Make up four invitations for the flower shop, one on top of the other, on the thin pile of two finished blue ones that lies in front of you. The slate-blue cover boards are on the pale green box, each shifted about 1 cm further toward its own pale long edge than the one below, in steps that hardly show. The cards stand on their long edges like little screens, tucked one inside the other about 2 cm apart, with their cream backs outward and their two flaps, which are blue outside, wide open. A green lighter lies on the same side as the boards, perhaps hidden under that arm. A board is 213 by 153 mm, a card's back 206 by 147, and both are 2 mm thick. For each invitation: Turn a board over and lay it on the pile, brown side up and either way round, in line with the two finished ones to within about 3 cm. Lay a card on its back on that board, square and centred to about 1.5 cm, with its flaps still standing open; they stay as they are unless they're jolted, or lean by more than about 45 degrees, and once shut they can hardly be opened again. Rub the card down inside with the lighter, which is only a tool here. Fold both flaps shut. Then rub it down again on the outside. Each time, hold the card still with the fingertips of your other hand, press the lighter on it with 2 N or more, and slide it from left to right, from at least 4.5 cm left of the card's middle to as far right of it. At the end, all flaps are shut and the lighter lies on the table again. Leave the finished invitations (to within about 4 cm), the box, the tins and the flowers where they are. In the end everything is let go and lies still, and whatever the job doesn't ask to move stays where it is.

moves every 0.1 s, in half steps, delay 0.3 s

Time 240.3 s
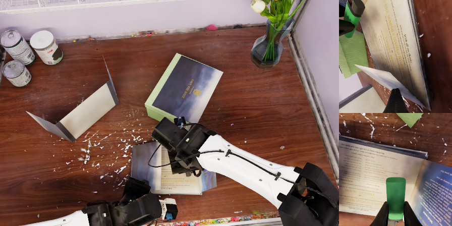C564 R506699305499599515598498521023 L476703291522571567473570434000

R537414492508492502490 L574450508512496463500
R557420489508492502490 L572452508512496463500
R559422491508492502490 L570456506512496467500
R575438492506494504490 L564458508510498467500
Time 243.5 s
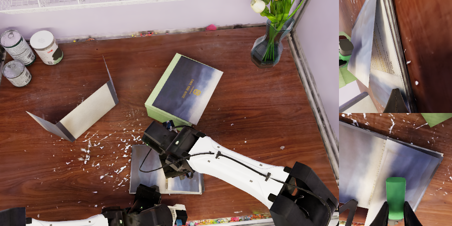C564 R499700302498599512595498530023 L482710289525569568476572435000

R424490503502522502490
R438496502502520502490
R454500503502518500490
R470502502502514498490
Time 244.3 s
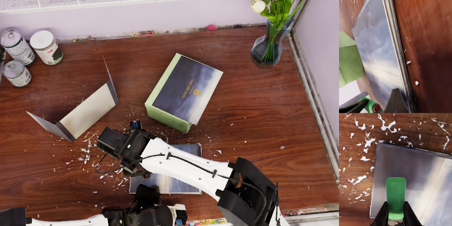C564 R473704303496599514598501518023 L482710289525569568476572435000

R500508506
R500512506
R500512502
R502510500500502500490
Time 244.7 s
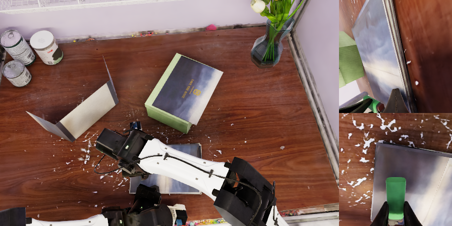C564 R473705303497599514599501516023 L482710289525569568476572435000

R500508496
R498510494498502500490
R498508494
R498506496
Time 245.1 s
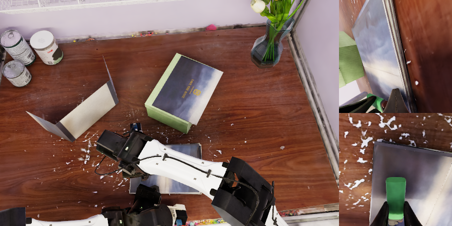C564 R473707302497599514599501516023 L482710289525569568476572435000

hold
hold
R510514497498502496490 L488514495496500508500
R520528495497502490490 L472530492491502515500
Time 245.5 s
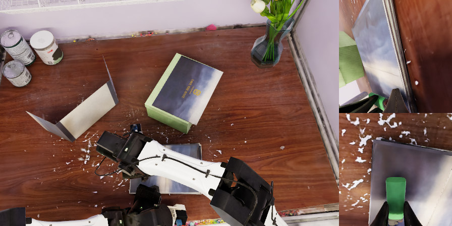C564 R473708302498599513599500515023 L482710289525569568476572435000

R524530495497502488490 L463538490491502521500
R530528494495502488490 L453548487488502527500
R538530494495502484490 L449550487488502529500
R547530493495502480490 L443552489488500531500
R555528491493502478490 L439554488490500533500
R565526490494502474490 L433556488490500537500
R573526488494500470490 L427556488490500539500
R579524485492500467490 L423556485490500541500
R587522485492500465490 L423556485490500541500
R595522484492500465490 L423554485490500541500
R603520484492500465490 L423554483490500541500
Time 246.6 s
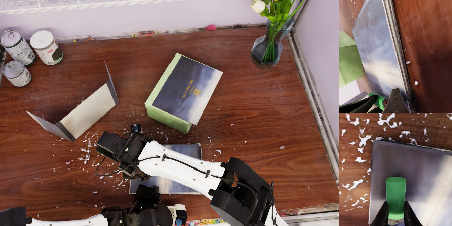C564 R473708302497599514599500515023 L482710289525569568476573435000

R611520485490500463490 L423552483490500541500
R617520485488500461490 L421552483490500541500
R621522487488500461490 L421552483490498541500
R623520487488500459490 L421552483490498541500
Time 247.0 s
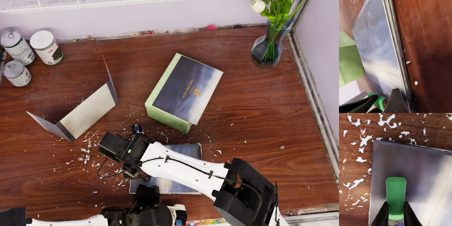C564 R473708302495599515599503515023 L482710289525569568476573435000

R625518489490500459490 L421552485490498541500
R625514489490500459490 L421552485490498541500
R625512489490500459490 L421552485490498541500
R623512489490498459490 L423552485490498541500
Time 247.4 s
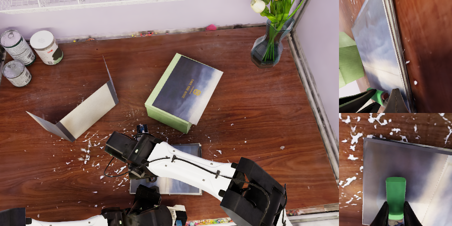C564 R477708302494599514599504515023 L482710289525569568476573435000

R619514491492498461490 L423552485490498541500
R619514491492498463490 L423552485490498541500
R617512491492498463490 L423550485490498541500
R615510491492500465490 L423550485490498541500
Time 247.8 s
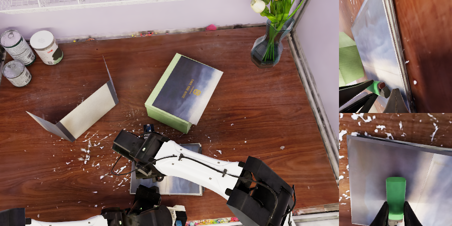C564 R482708302496599513599502515023 L482710289525569568476572435000

R613510493494498466490 L423550485490498539500
R613510493494498466490 L423550485490498539500
R621510491492498463490 L423550485490498539500
R621510493492500463490 L423552487490498539500
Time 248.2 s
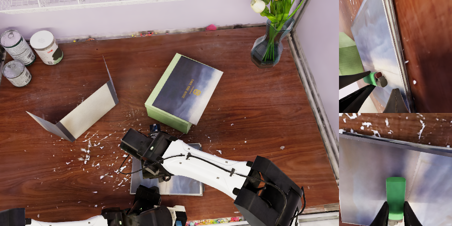C564 R486708302496599512599502515023 L482710289525569568475572435000

R615510491494498466490 L423552487490498539500
R609508490494498466490 L423552487490498539500
R607508490494498468490 L423550487490498539500
R607508492494500468490 L423550487490498539500
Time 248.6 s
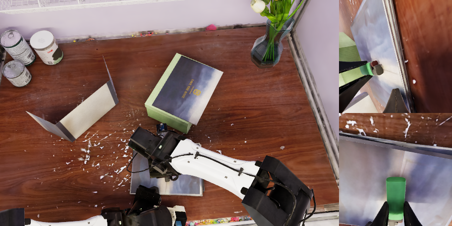C564 R491708302497599511599501515023 L482710288525569568475572435000

R607506490494500468490 L423550487490496539500
R605504492494500470490 L423550487490496539500
R603502490496498470490 L423550487490496539500
R603500490496498472490 L423550487490496539500
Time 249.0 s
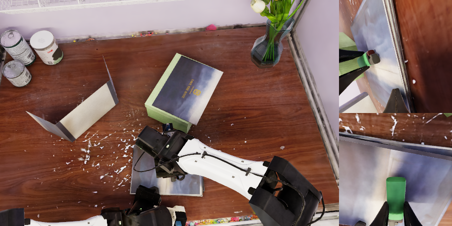C564 R496708303498599511599501515023 L482710288525569568475572435000

R601502490496498472490 L423550487490498539500
R595502492496498474490 L425550488490498539500
R591502491496498474490 L425550488492496540500
R583502491496498474490 L425550488492496540500
